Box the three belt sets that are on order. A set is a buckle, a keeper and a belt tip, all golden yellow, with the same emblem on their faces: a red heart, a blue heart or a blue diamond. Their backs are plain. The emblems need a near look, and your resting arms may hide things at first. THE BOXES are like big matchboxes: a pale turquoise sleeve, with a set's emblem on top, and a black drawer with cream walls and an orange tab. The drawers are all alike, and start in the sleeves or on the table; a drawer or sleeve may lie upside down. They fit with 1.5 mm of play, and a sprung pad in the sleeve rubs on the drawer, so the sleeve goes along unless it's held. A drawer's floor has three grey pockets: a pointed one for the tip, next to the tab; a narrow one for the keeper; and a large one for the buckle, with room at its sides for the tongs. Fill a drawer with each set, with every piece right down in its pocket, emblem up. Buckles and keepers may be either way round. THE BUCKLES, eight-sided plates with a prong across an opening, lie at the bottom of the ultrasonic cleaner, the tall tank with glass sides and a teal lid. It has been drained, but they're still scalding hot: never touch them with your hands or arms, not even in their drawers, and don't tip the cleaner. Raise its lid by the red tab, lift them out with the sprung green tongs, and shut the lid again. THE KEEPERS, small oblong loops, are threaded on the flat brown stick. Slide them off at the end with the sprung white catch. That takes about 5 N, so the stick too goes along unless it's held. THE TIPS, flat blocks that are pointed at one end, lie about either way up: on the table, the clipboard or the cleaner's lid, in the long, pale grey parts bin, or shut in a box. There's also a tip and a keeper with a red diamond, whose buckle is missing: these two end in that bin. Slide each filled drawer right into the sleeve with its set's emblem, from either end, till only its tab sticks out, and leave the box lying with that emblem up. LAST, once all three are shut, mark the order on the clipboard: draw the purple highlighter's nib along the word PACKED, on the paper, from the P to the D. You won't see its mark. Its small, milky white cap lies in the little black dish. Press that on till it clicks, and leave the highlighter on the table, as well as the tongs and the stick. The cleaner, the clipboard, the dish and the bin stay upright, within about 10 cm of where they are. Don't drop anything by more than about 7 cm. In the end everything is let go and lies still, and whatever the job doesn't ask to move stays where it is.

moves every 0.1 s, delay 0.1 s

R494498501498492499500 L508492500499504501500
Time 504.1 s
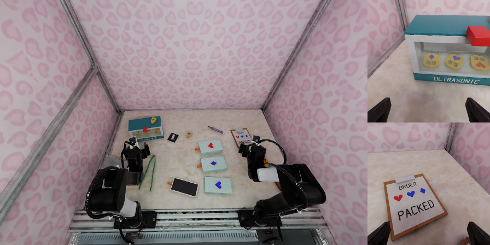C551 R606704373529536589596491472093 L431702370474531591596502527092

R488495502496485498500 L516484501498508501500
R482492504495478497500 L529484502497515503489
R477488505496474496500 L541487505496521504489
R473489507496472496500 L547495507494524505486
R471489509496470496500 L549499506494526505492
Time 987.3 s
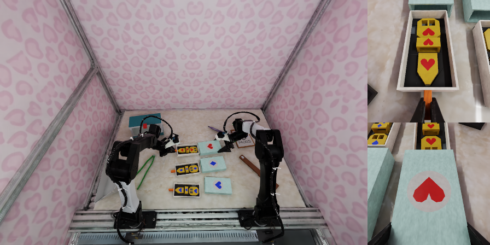C551 R556718376423562486484501599080 L488716366568572511516500401008

R502502502 L497498500
R502502502 L499499501
R502501502
R502501502
R502501502
R502501502
R502501502
R501501501
R501501501
R501501501
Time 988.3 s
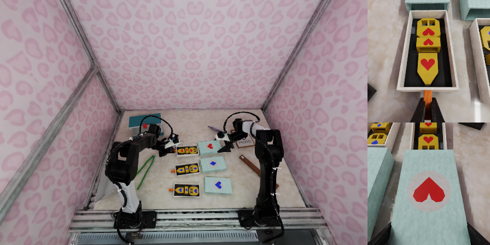C551 R556718377423562487484500599080 L487715366568573510515500401008

hold
hold
hold
hold
hold
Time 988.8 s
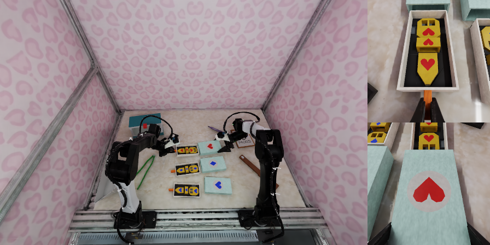C551 R556718377423562487483500599080 L487715366568573511515501401008

hold
L502499500
L504499500
L506499500499499500492
L508498500
L506499500
L505499500
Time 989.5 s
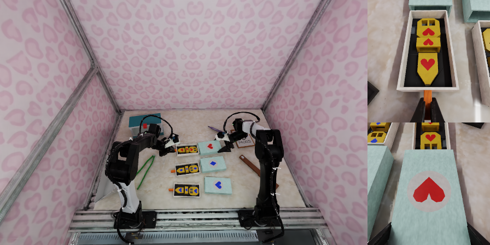C551 R556718377423562487483500599080 L488715366568573512517500401008

L504495499
L503491499
L503492499
L503494497
L502498496
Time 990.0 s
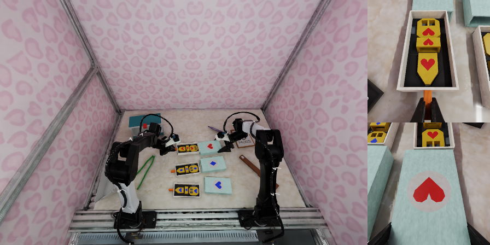C551 R556718377423563487483500599080 L489713368568572513517502401008

L502500495498501502492
L503502495
L504503496
L505505496499501500492
L506506496
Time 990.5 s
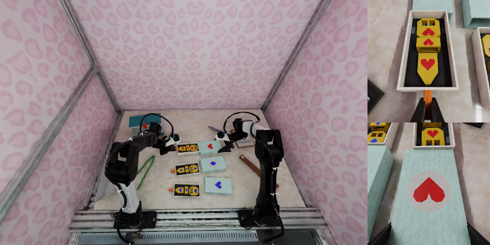C551 R556718377423563487484500599080 L489712368568572513517501401008

L505510497499501497492
L504514498500501494492
L504517498500500493492
L504517497499501493492
L505518495498501492492
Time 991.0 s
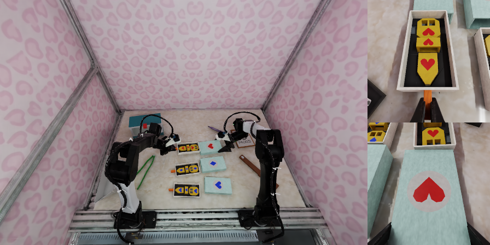C551 R557718377423563487484500599080 L489713368569570515517504402008

L505519495497501491492
L505521494497501490492
L506521494497502490492
L506519495498502492492
L505515495498501494492
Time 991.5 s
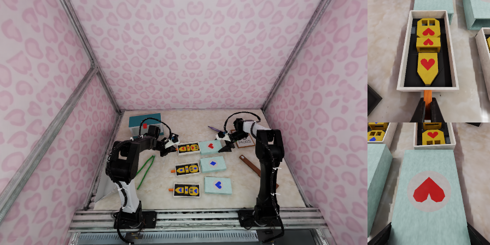C551 R557718377423563488485500599080 L490716368575565515517503402008

L504513495498501496492
L503512495497501497492
L503512495497501497492
L503512495497501497492
L503511495497501498492
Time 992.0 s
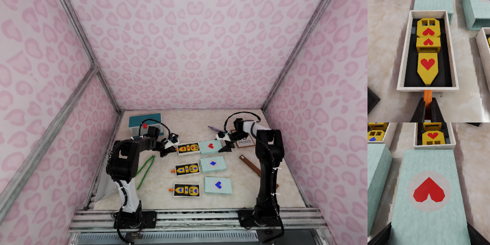C551 R557718377423563488485500599080 L490717369576563515517503402008

L503508495
L503506495
L502505495
L502505495
L502505496
L502505496
L502505496
L502504496
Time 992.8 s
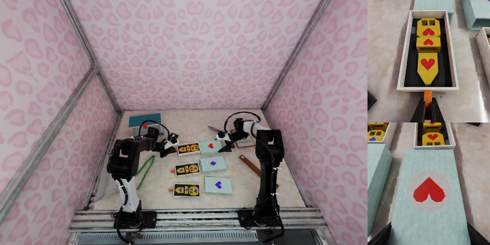C551 R557718377423563488485500599080 L490718368578561515518501402008

L502502496
L502502497
L502502497
L502502497
L501501497
L501501497
L501501497
L502501497
L501501497
L501501497
L501501497
L497501496
L494501496
L490501495
L486500496
L487495496500500504492
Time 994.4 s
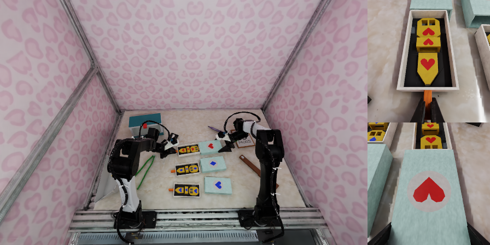C551 R557718377423563487484500599080 L490720367577562513517500401008

R503500501 L488488499500500507492
R504500501 L489482499498499512492
R504500501 L489476500498499516492
R504500501 L489479502500498514492
R504500501 L489485501500498509492
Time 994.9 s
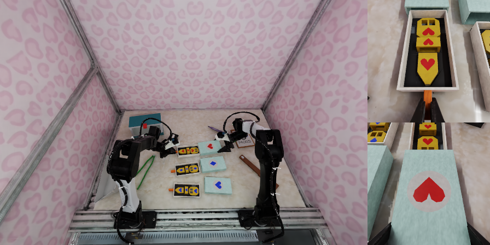C551 R556718377423563487483500599080 L489717366572569510515499401008

R503500501 L488490500500498505492
R503500501 L488491501500498504492
R502500501 L488491502500498504492
L488491502501498504492
L489492502501498503492
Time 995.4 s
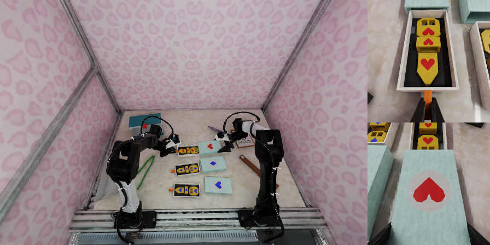C551 R556718377423563487483500599080 L489716366569572509514499401008

L491494503501498502492
L494496504
L496497506
L497497506
L498497506
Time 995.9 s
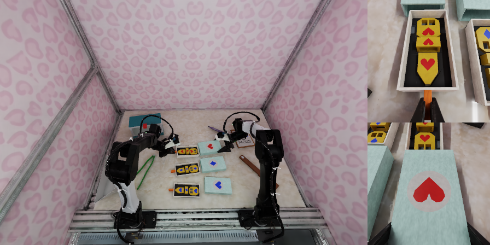C551 R556718377423563487483500599080 L488715364567574508514498401008

L499497505
L499497504
L500498504
L501498503
L502498503
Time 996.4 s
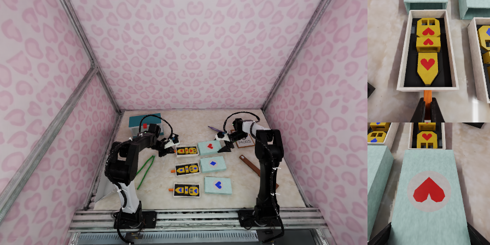C551 R556718377423563487483500599080 L487715365567574509515499401008

L502498502
L502498502
L502498501
L502498501
L502498500
L502498500
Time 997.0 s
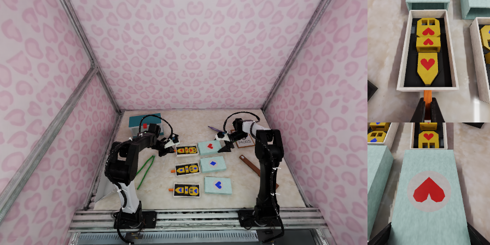C551 R556718377423563487483500599080 L487714366567574511516500401008

L502498500
L502499500
L502499499
L502499499
hold
L502499499
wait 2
L503501498500499498492
L505503496499499497492
L504503496
L502505493
L501507492
L501507491
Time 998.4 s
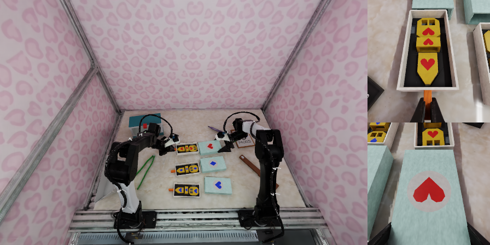C551 R556718377423563487483500599080 L487713367568572513517502402008

L500507491
L500507491
L500506493
L501503496
L501502498
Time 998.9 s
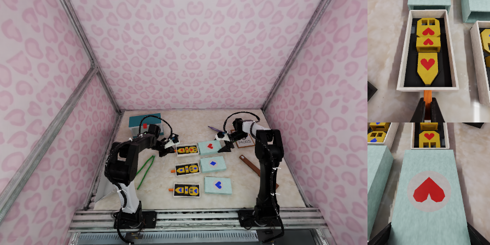C551 R556718377423563487483500599080 L487715366568572512517500402008

hold
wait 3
L503500501
L505500502501501501492
L506500503
L506500505
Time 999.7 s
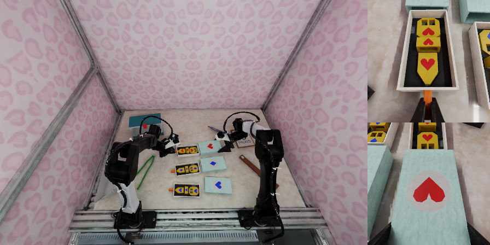C551 R556718377423563487483500599080 L489715365569572511516499401008

L503500506
L502500507
L501496507
L501491507
L501492507
L501492507
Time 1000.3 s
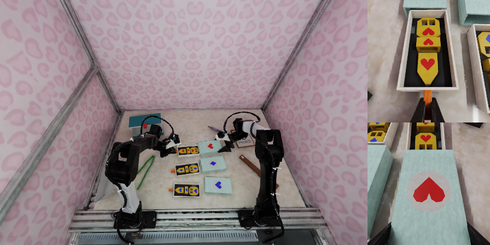C551 R556718377423563487484500599080 L489714365569572510516499401008

L501493507
L501493507
L503494507
L504495507502501501492
L505497507503501500492
L505499506
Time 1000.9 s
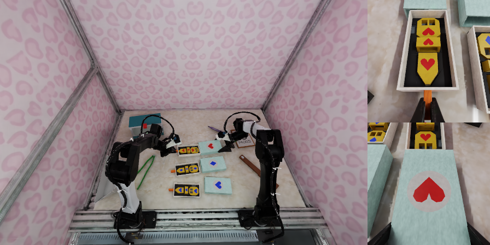C551 R557718377423563488484500599080 L490714365568572510516499401008

L503505507502500496492
L503509507503500494492
L503511508503500492492
R499500498 L502511506502500492492
R498500498 L503512505501500491492
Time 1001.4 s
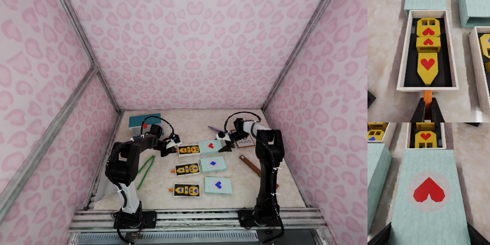C551 R557718378423563488485500599080 L490715366570570512516501401008

R498500498 L504513505501500491492
R498500498 L504514505501500490492
R498500498 L505514506501500490492
R498500498 L504512506502500492492
R498500498 L504509506501500494492
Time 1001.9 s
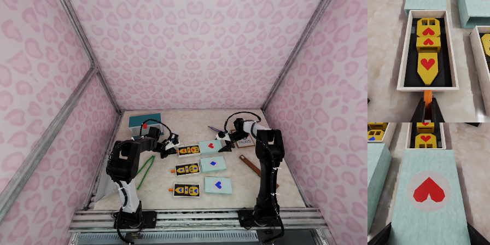C551 R557718378423563488485500599080 L490718366575565512516500401008

R498500498 L504507506501499496492
R499500498 L503506506501499497492
R499500498 L503506506501499497492
R499500498 L503505506501499497492
R498500498 L503505505
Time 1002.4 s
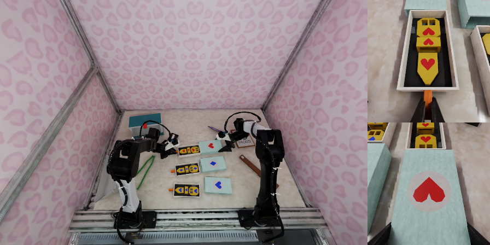C551 R558718378423563488485500599080 L491719366577563513516500401008

R498500498 L503504505
R499500499 L503504505
R499500498 L503503505
R499500499 L503503505
R499500499 L503503505
L503503505
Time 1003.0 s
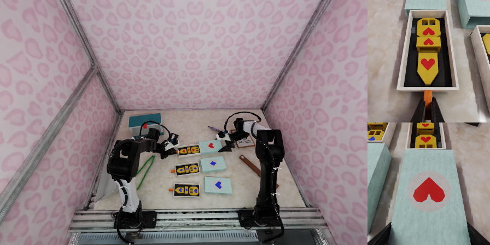C551 R558718378423563488485500599080 L491719366577562513516500401008

L503503505
L503502505
L503502505
L503502505
L499502505
R499500499 L495502504
L491502504
L488502503
L490498501500501503492
L493494498499501507492
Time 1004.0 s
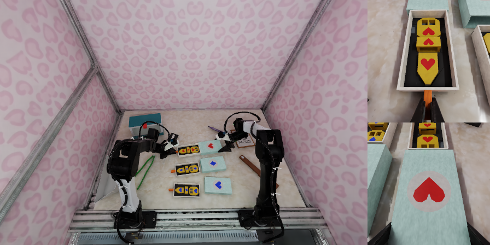C551 R557718377423563487484500599080 L489719366577562514517501401008

R504500501 L496488497498501512492
R505500502 L495482499498501516492
R504500503 L495485500500501515492
R504500503 L494490499500501511492
R503500502 L493495498500500508492
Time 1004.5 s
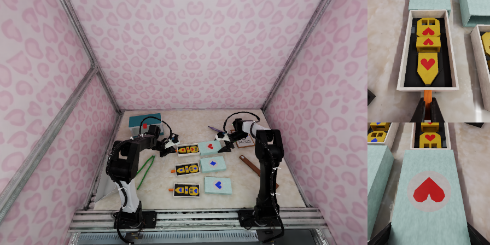C551 R556718377423563487484501599080 L489716367572569511516499401008

R502500502 L493497498500500506492
R502500502 L494497498501500506492
R502500502 L493496499501500506492
R502500502 L494496499501500505492
R502500502 L495497500501500503492
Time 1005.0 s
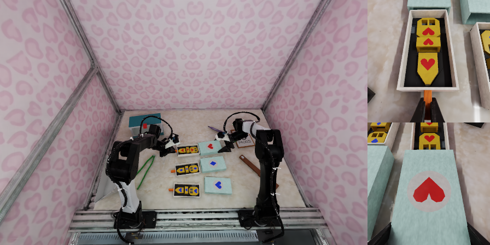C551 R556718376423562487484501599080 L488715366569572511516500401008

R501500502 L497499499
L498501499
hold
hold
hold
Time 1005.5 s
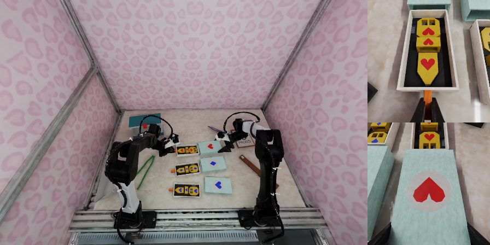C551 R556718376423562487484501599080 L488715366568573511516500401008

hold
hold
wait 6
L504500501500500501492
L507501502
L508501503
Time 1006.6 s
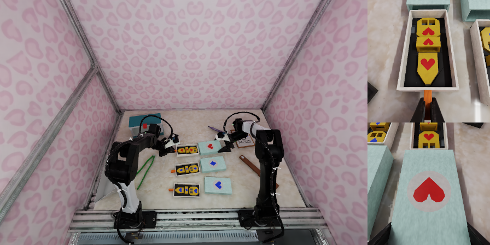C551 R556718377423563487484500599080 L488715366568573511515501401008

L509501504
L506501504
L503501505
L503496505
L504492505
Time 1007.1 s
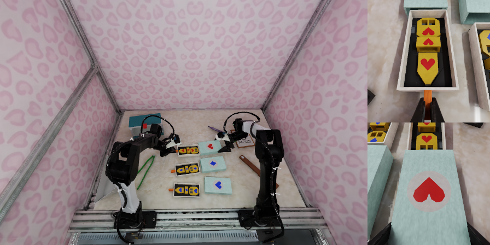C551 R556718377423563487484500599080 L489715365568573510515500401008

L503492505
L503493505
L503494505
L503494504
L505496504
L506497505
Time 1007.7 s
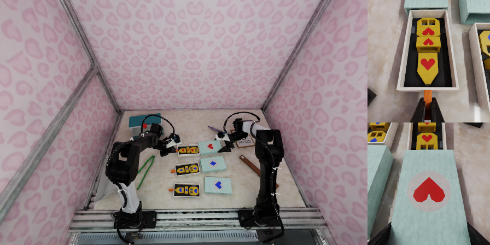C551 R556718377423563487484500599080 L489714366567574510515500401008

L507498505
L507499505501500499492
L506504505501500495492
L505508506502500493492
L505511506502500491492
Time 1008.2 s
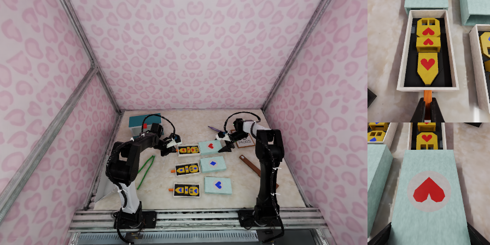C551 R557718377423563488484500599080 L490714366567574511516501401008

L504512503500500491492
L506513501499501490492
L505514500499501489492
L505516500499501489492
L506516500500501488492
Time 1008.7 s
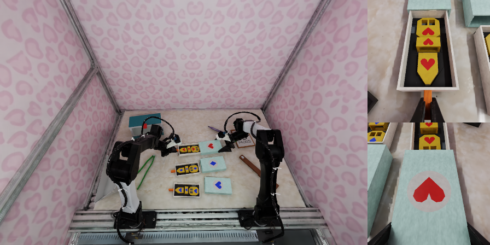C551 R557718377423562488485500599080 L491716367570570513516503401008

L506514500499501490492
L504511500499501492492
L503508500499501494492
L502508500499501495492
L502508500498501495492
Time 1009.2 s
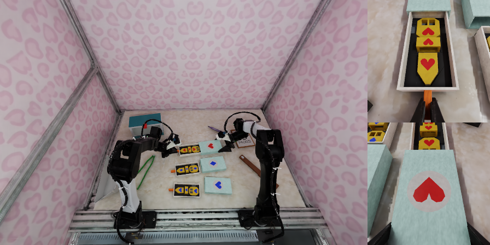C551 R557718377423563488485500599080 L492718367574566514516503401008

L502507500498501495492
L502506499499500496492
L500504499
L500502499
hold
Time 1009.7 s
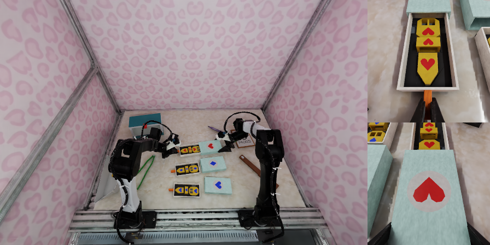C551 R557718377423563488484500599080 L492719367577563513516502401008

hold
hold
L513501500499501500492
L527501501
L536500504
L541498507501501500492
